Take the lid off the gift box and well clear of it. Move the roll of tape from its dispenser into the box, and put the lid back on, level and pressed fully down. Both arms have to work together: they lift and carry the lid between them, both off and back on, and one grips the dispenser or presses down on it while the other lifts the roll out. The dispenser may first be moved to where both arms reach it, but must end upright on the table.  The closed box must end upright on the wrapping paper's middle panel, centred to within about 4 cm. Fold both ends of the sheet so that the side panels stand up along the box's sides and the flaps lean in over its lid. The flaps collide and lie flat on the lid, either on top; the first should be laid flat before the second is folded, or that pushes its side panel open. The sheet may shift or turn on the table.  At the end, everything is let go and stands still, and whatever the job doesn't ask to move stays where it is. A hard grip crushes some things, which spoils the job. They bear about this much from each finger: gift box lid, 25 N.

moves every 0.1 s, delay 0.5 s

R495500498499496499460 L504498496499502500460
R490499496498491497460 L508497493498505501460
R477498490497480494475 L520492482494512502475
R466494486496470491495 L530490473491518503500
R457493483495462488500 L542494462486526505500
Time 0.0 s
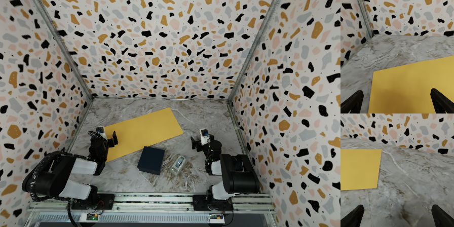C551 R548699370475528593596494528094 L405696371482527595598503518093

R451497478493456487500 L548506455480530507500
R449503472490454486500 L552522450474533509500
R448507467488452486500 L553525449472534510500
R446507463487451486500 L552523448473534511500
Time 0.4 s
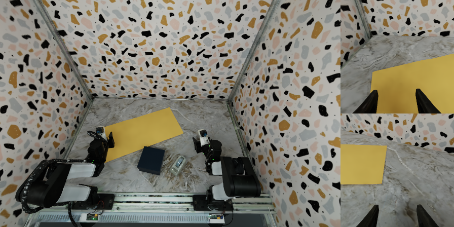C551 R545700368468532589593492537051 L408692369486526596599503513051

R447506461487451486500 L550519446475534511500
R450509458486452486500 L549519445476534510500
R453509455485452487500 L547517444478533510500
R456507454485453487500 L545515446480532508500
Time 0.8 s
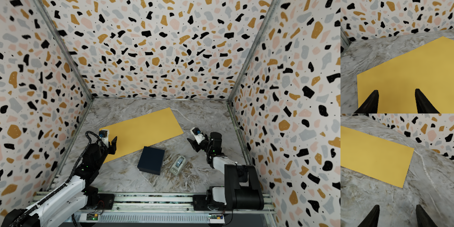C551 R534696366442541570571483568050 L422686357513533594598507484050

R458504454485453487500 L543512448482530507500
R464502454486457488500 L536512457485525506500
R470500456486461489500 L531510463487522505500
R483500462488471491500 L521505475491515502500
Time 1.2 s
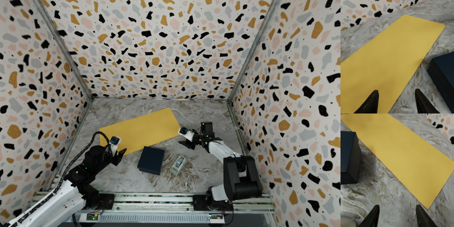C551 R518695361425557534530482594050 L439689342540553575585508449050

R492500469489479493500 L516500484494510500500
R501500475491488495500 L510495492498506499500
R503500482493493496500 L507492495499504498500
R503499485494496498500 L505490498500502498500
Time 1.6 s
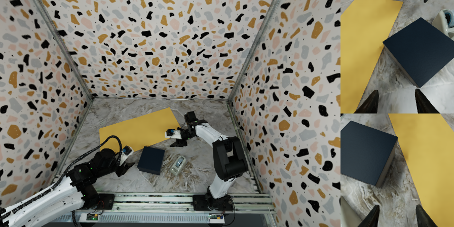C551 R502696354428569495483489598050 L452694326555568549564503423050

R501499489495498499500 L504490499
R501498491495498499500 L504491499
R500498491495498499500 L504491500
R500498493496499499500 L503493500
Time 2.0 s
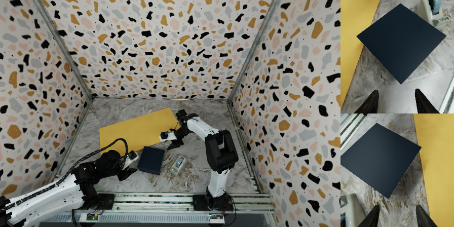C551 R498696349435572477463496593050 L456697321556573538556500417050

R500499495497499500500 L502496499
R500499497
hold
hold
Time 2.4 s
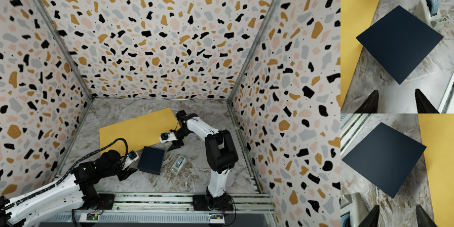C551 R499696348436572475462498592050 L456696321557573538555500417050

hold
hold
hold
R498504499 L501505501
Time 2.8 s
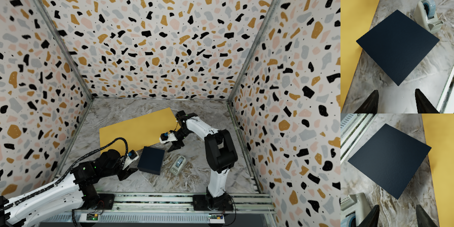C551 R499696346437572472461501592050 L457695321558572537555499416050

R497509498 L503509502
R494520495 L507520504
R493531491 L509531506
R490532489499502500500 L511533507
R487526490 L513526510
R485514493 L517510514504499496500
R484507494 L517501516505499496500
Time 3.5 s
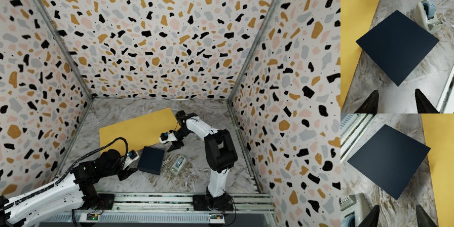C551 R499696346436572472460500592050 L458695321558572537555499416050

R489503496 L512499513504499496500
R493502496 L509498509504499497500
R492498495499501502500 L512487510506500493500
R491496492498499504500 L515480512508500490500
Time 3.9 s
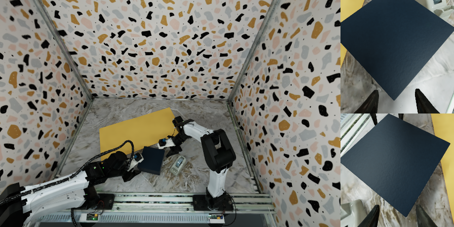C551 R496705342437572470459502591050 L460706322556576533554497416050

R489490489498498506500 L519468515511500487500
R487484488497497508500 L522457517514500483500
R487479488498497508500 L522452517514500483500
R487473489498497508500 L522449517513500483500
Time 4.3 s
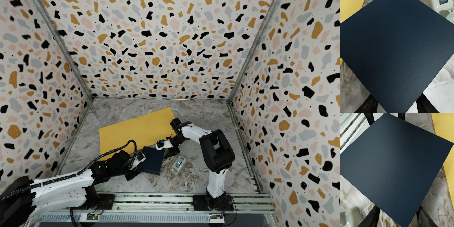C551 R494706341437572471461503592050 L462708323555576534555498416050

R487463489498498508500 L522442517512500484500
R487453488498498508500 L521435516512500486500
R488444489499498509500 L520427517512501486500
R489439490498498508500 L519423518511502486500
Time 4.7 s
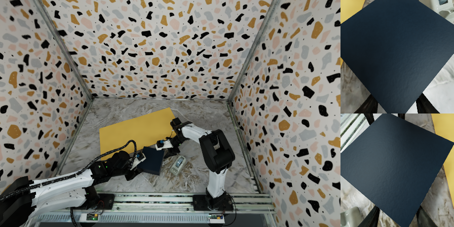C551 R494706341437572471461503592050 L462707323555576535555498416050

R489451506496501507500 L519435536510506488500
R489465522494504506500 L518449553509510490500
R489480536493507506500 L519462571510514489500
R489494539491508505500 L520471578511518489500
